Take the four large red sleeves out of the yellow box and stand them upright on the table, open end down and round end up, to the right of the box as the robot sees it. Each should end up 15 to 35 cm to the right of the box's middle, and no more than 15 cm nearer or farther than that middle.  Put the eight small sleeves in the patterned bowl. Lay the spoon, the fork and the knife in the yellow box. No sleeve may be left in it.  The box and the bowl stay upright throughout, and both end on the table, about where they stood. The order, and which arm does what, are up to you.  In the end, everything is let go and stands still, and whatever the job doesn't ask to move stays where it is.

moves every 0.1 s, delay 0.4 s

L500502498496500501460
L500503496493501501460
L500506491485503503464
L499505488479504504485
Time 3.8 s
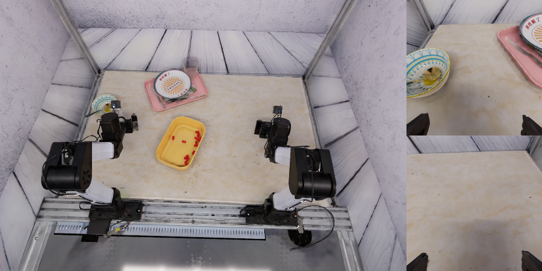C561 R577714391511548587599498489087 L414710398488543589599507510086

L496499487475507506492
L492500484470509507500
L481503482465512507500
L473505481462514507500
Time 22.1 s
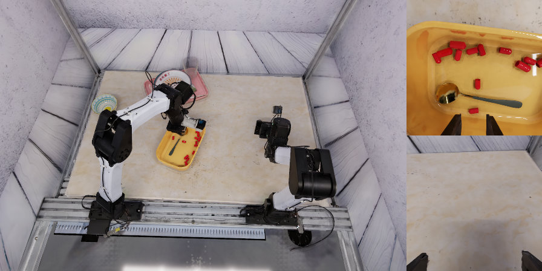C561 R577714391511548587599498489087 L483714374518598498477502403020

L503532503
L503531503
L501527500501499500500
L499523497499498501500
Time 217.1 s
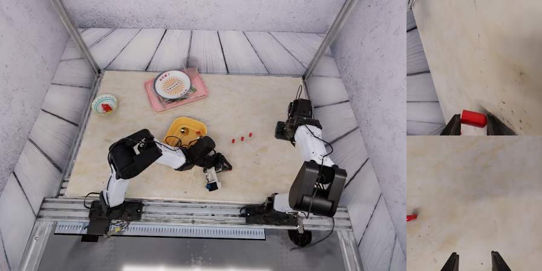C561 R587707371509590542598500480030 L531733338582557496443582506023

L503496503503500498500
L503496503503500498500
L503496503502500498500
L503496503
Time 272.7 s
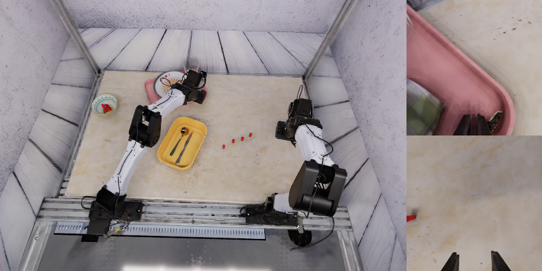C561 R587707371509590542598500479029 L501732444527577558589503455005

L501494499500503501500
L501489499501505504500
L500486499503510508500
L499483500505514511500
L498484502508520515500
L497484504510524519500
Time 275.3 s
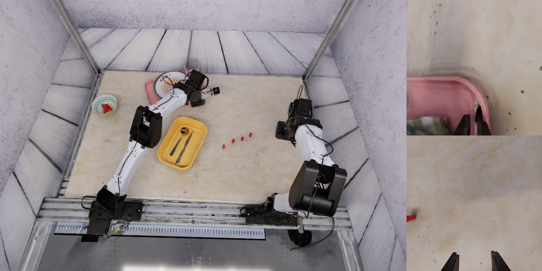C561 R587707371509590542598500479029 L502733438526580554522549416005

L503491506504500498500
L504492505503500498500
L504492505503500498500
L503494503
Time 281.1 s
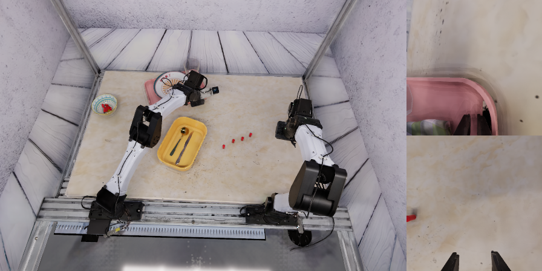C561 R587707371509590542598500479029 L502734440527578557524552418005

L498502496
L498502496
L498499496
L498496496
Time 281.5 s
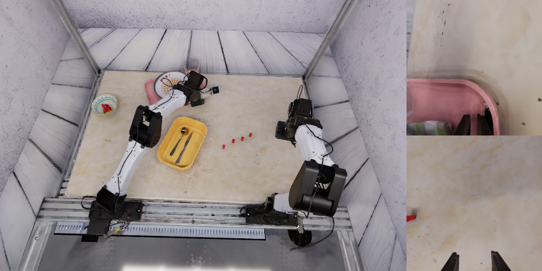C561 R587707371509590542598500479029 L502733441528577558524553418005

L498495497
L498493497
L499494497
L499495497
L499496497
L498496497
L497497497
L496498497
L496499496
L496500495
L497500496
L498500497
L498500498
L498500497
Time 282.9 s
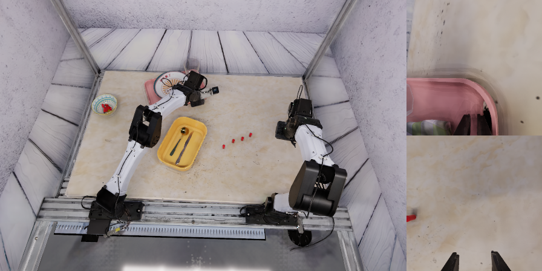C561 R587707371509590542598500479029 L502733440528577558524552418005

L498500497
L498500497
L498500497
L498500498
L499500498
L499500498
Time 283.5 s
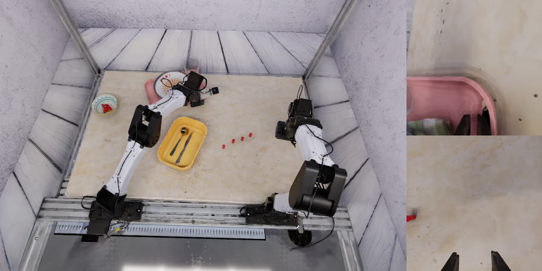C561 R587707371509590542598500479029 L502733440528577558524553418005

L499500498
hold
hold
hold
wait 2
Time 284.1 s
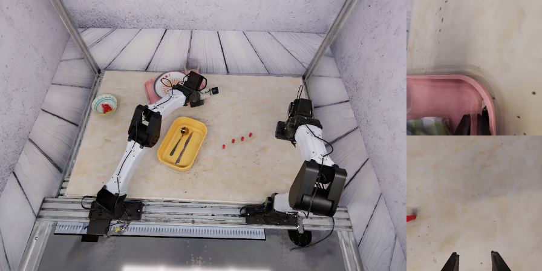C561 R587707371509590542598500479029 L501734439527577557524552418005

L498499500
L496499500
L494499499
L493498500502501500500
L492499500502501500500
L492500501
L495500502
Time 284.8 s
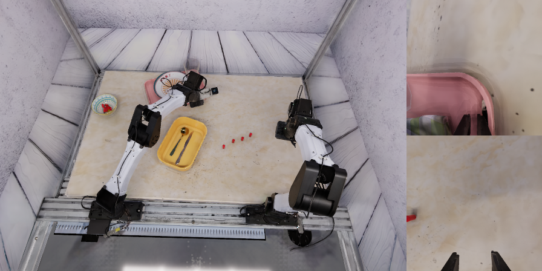C561 R587707371509590542598500479029 L501734439527578556524551418005

L498499503
L500499504
L500500504
L500500504
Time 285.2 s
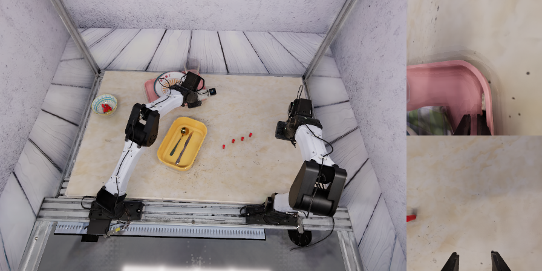C561 R587707371509590542598500479029 L498734437526579556523551417005

L500499504
L500499504
L500499504
L500499504
L500500503
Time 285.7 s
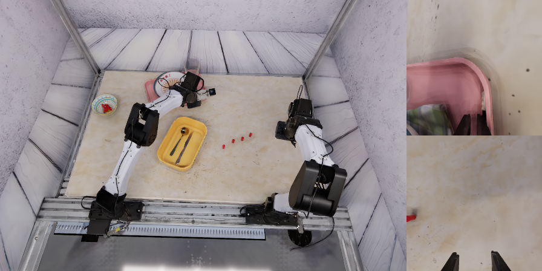C561 R587707371509590542598500479029 L498734437526578556523551417005

L500500503
L500500503
L500500502
L500500502
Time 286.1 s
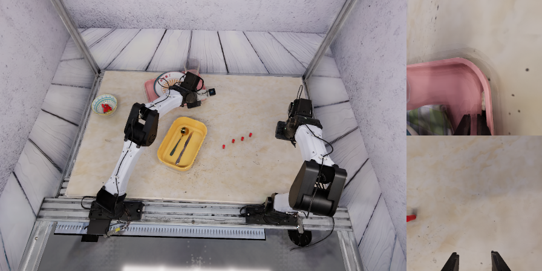C561 R587707371509590542598500479029 L498734437527578556523551417005

L500500502
hold
hold
L496500501
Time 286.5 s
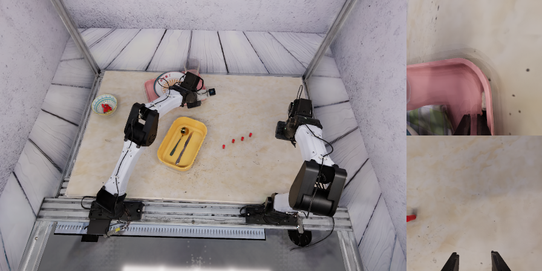C561 R587707371509590542598500479029 L498734437527578556523552417005

L493500501
L490500500
L488499498
L485499497
L483499496
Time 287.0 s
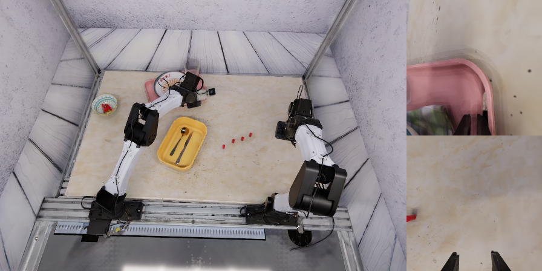C561 R587707371509590542598500479029 L498734438528577557523552418005

L482499495
L482499494
L483499494
L483499493
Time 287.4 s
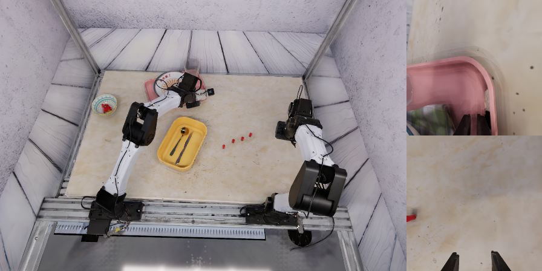C561 R587707371509590542598500479029 L497733438530576558523553418005

L484499493
L485500493498499502500
L486499494498499502500
L487499494498499502500
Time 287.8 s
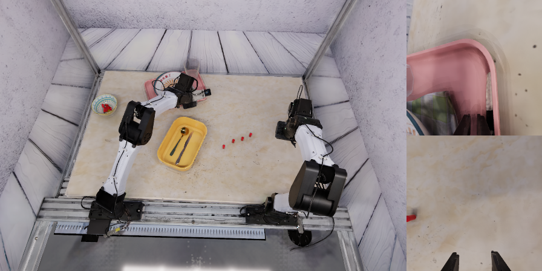C561 R587707371509590542598500479029 L493733437530576558524553419005

L487500493497499502500
L487500493497499502500
L489500494497499502500
L491500494497499502500
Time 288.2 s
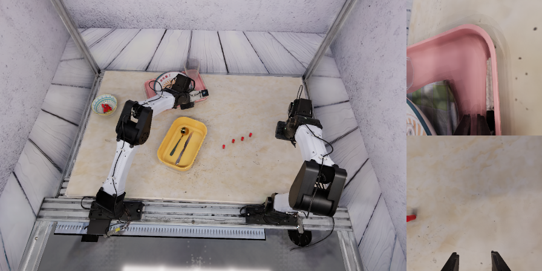C561 R587707371509590542598500479029 L490733436529576558524553419005

L492500495497499503500
L492500495497498503500
L492500495497498503500
L492500495497498502500
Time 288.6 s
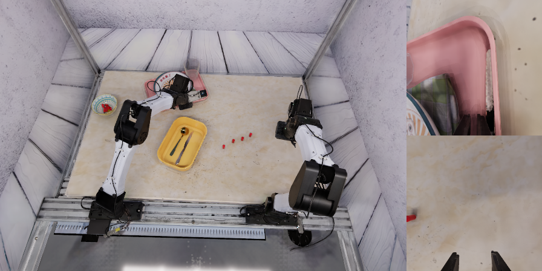C561 R587707371509590542598500479029 L488733436530576558524553419005

L493500495497499502500
L495500496
L497500498
hold
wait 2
